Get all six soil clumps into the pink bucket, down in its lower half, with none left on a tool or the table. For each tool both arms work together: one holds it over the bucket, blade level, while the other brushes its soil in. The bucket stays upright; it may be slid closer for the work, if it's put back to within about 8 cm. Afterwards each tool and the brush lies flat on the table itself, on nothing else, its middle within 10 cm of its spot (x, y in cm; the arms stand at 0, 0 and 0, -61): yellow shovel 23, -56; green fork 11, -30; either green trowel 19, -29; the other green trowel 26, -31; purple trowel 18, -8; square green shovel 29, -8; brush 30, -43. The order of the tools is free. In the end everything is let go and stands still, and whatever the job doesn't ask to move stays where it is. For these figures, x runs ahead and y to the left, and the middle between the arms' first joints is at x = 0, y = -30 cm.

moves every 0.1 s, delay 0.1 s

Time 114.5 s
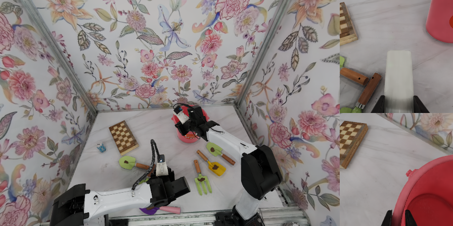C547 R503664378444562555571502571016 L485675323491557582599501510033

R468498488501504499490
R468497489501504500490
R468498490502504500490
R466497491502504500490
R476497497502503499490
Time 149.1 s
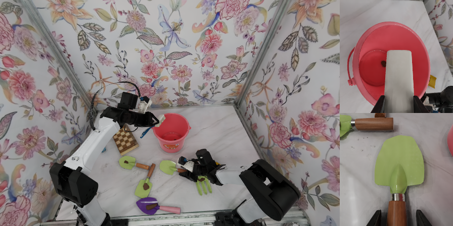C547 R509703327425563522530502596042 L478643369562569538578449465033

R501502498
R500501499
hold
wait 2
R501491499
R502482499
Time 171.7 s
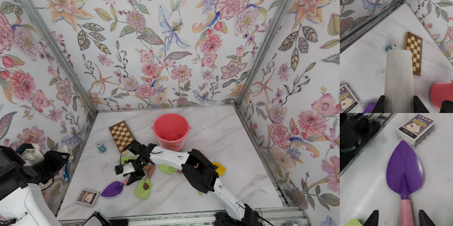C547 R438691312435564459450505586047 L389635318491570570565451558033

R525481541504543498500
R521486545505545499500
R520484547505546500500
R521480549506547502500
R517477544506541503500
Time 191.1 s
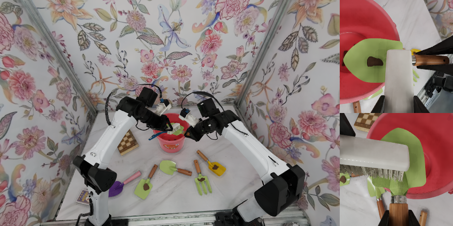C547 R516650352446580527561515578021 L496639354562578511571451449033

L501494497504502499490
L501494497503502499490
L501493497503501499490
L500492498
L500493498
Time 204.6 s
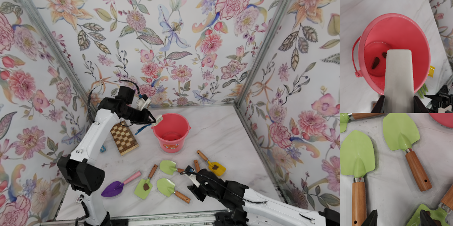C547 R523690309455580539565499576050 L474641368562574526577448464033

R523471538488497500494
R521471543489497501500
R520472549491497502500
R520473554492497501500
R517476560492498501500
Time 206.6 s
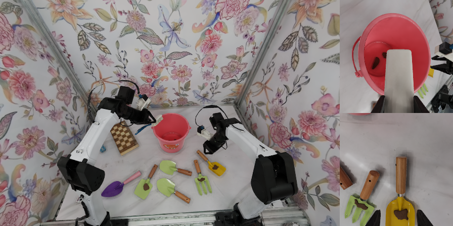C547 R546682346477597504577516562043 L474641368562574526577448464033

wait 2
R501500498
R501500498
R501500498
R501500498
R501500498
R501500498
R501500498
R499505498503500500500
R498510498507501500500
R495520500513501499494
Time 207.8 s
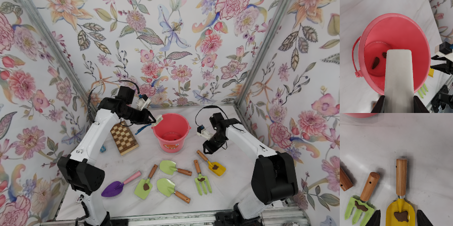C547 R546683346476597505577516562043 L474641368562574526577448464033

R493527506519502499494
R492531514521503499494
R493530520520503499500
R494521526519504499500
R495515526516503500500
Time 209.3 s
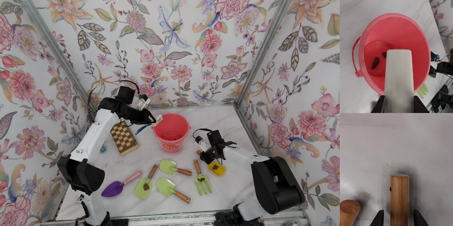C547 R543703347474592529578502562036 L474641368562574526577448464033

R499509504501501498491
R499508504501501498495
R500508503
R500508502
R500507501
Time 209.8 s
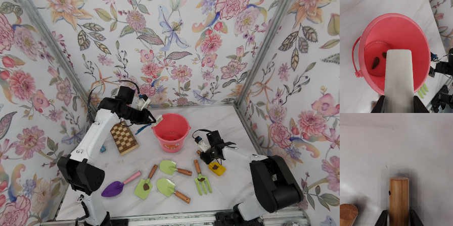C547 R543704348475592530578501562027 L474641368562574526577448464033

R500504501500501499492
R500501502500501499492
hold
hold
hold
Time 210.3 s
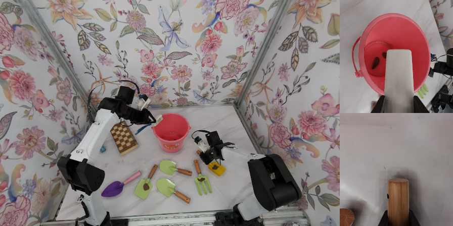C547 R543705348476592530579500561021 L474641368562574526577448464033

hold
R500501500500500500479
R500501499500500500479
R500501499499500500480
hold
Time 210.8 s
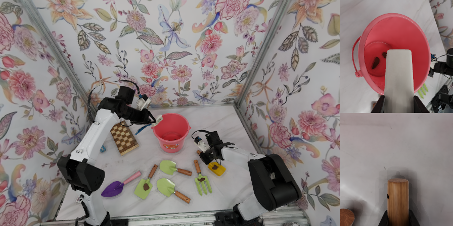C547 R543705348476592530579500561021 L474641368562574526577448464033

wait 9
R501496499
R501491499
R503486499
R504481500501501500490
R508477502502505501490
R511474505504509501490
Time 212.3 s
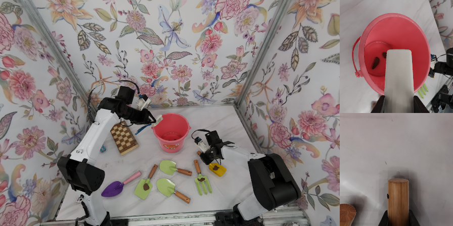C547 R544705346478594526579502561021 L474641368562574526577448464033

R514471509506515501490
R516469515507521501490
R516471518508525501490
R517473520508528502490
R517474521508529502490
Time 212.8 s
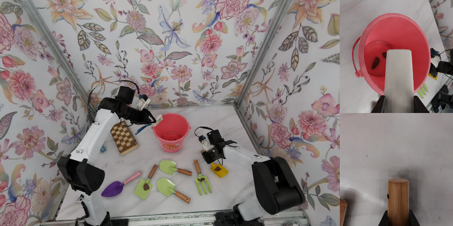C547 R548703346486595528589501545021 L474641368562574526577448464033

R517474522508530501490
R517474523509530501490
R517476523509530501490
R517480520508531501490
R517482520507531500490
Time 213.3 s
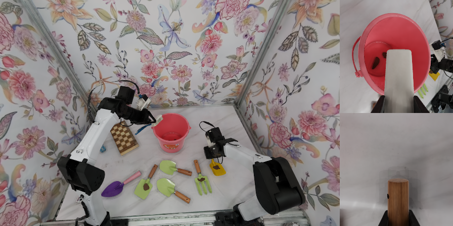C547 R554700351497594533599499513021 L474641368562574526577448464033

R517484520506531500490
R517484519506531500490
R517484519506531500490
R517484518506531500490
R517485518506531499490
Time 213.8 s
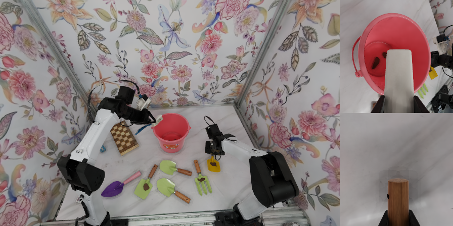C547 R558699356510594532597497477021 L474641368562574526577448464033

R517485517506531499490
R518485516506531499490
R518485515506531499490
R518485514506531499490
R518485514506531498490
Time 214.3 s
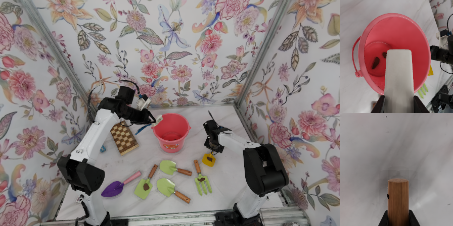C547 R562698360522594527584496446021 L474641368562574526577448464033

R518486513505532498490
R519486513505532498490
R519487511504532498490
R519487510504531497490
R518487509504531497490
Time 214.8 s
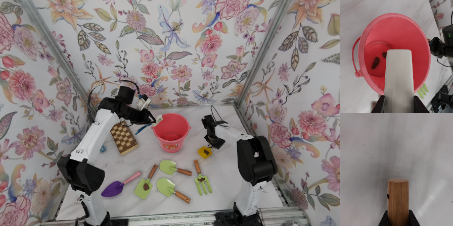C547 R566698366531593519559497420021 L474641368562574526577448464033

R517487508503531497490
R517488507503531497490
R517488507502531497490
R517489505502531496490
R516489504501531496490
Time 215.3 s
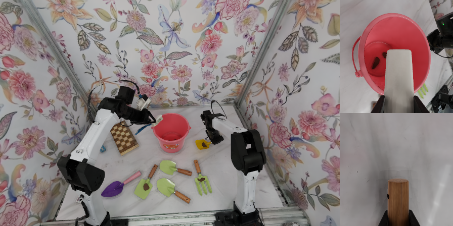C547 R568698371536593508528498404021 L474641368562574526577448464033

R516491502501531496490
R515492502500530496490
R514494500500527496490
R512496498499524497490
R510499494499518497490
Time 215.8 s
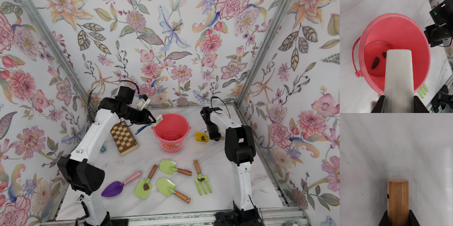C547 R571700376539592496494499400021 L474641368562574526577448464033

R509500494499512498490
R507500494499508498490
R507499496500506499490
R506500497500504499490
R506500497
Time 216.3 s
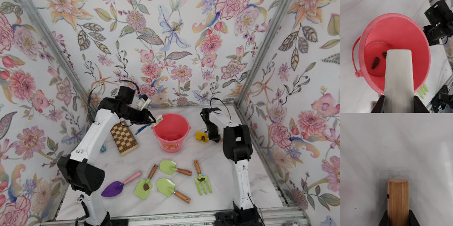C547 R572703375540591491482498402021 L474641368562574526577448464033

R506502497
R506502497
R506500497500502499509
R506498498
R506497498
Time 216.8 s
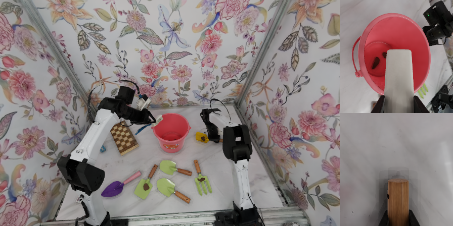C547 R572705375540591491481498402021 L474641368562574526577448464033

R506497498
R506497498
R505497498500501499522
R505498498500501499522
R503497498500500500513
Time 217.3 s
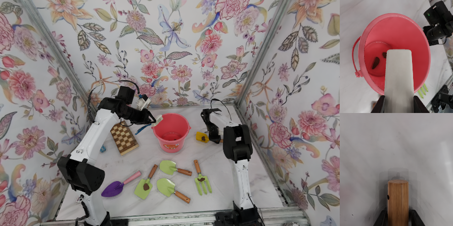C547 R573705375540591490480498402036 L474641368562574526577448464033

R501498499
R501498499
R501498499
R501498499
R501498499
R501498499
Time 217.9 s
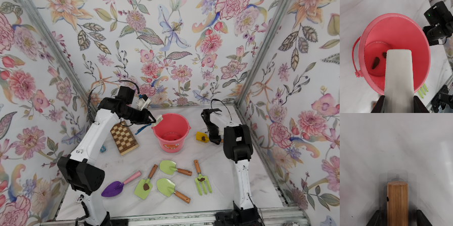C547 R573705375540591490479499402042 L474641368562574526577448464033

R500498500
R500498500
R499498500
R499498500
R499498500
R499498500
R499498500
R499498500
R499498500
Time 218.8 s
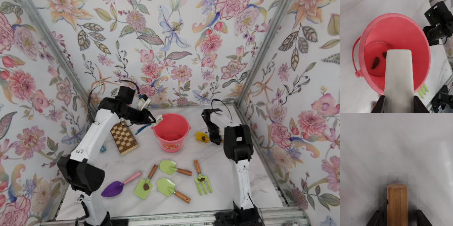C547 R573705375540591490479498402042 L474641368562574526577448464033

R499498500
R498489500
R497480501
R496461502500499500500
R495443505502498500500
R496445504502488498500
R498455498500479497500
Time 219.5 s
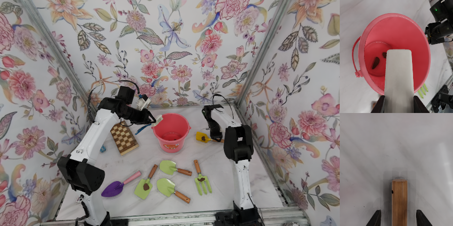C547 R573696376540591491480499402042 L474641368562574526577448464033

R500470496498468494500
R500482499498461492500
R500491507501457491500
R500493515504455492500
R500492520508455492500
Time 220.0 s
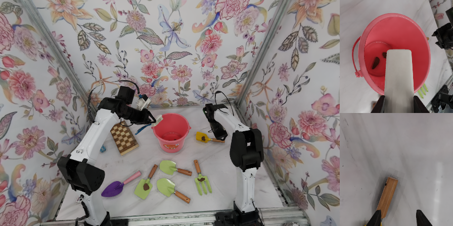C547 R574687370544590502519493402042 L474641368562574526577448464033

R500490524510454493500
R499489526512454493500
R498489528513454494500
R497490529513454495500
R496490529513454496500
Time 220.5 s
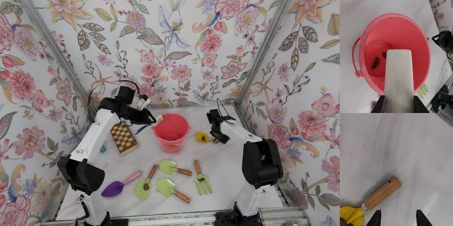C547 R575687369540587528567493426042 L474641368562574526577448464033

R495490530514453498500
R493488530515452499500
R491487529516452500500
R489485529517451501500
R487485527517450502500
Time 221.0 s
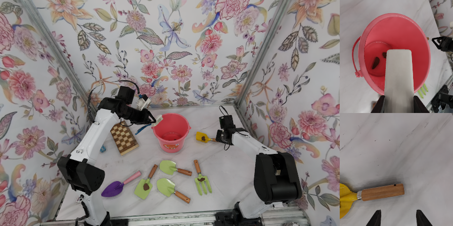C547 R577688369520586548595496469042 L474641368562574526577448464033

R486484526517450502500
R485484524517449503500
R484485521517449504500
R483486519517449505500
R483489517516449506500
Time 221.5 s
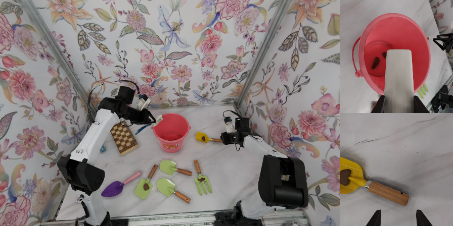C547 R578687371487581557598501521042 L474641368562574526577448464033

R483490517515448507500
R484490513514448508500
R484491509513449509500
R483493504511449510500
R483496499509450512500
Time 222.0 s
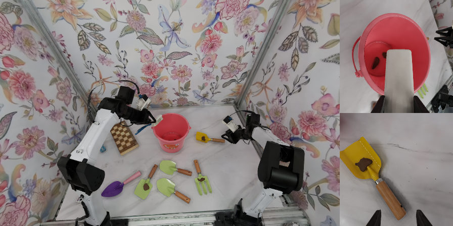C547 R578686375452574547571502570042 L474641368562574526577448464033

R483497495507450513500
R484498491505459513500
R484498488503467513500
R484497487501479512500
R487496492500488510500
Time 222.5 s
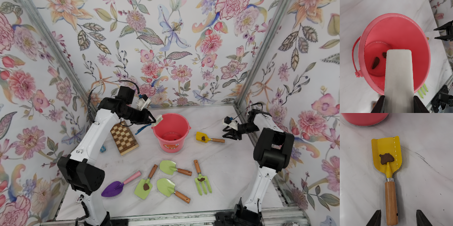C547 R577686376430569520527500596042 L474641368562574526577448464033

R489497495500494509500
R492498500500498508500
R493500504500499507500
R494500506500500507500
R495501505500501506500
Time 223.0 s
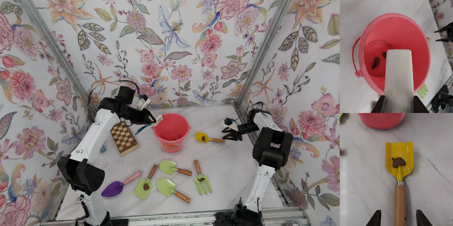C547 R575685373426566514519501598042 L474641368562574526577448464033

R496501503500501504500
R497499502
hold
hold
hold
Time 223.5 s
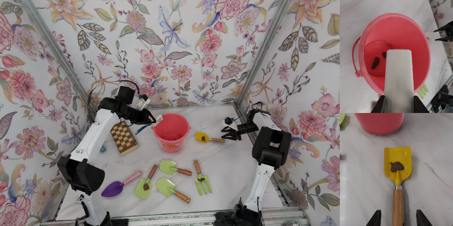C547 R574685374423562514520502598042 L474641368562574526577448464033

hold
R501502500
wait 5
R499510500
R496518501
R492529501500500500494
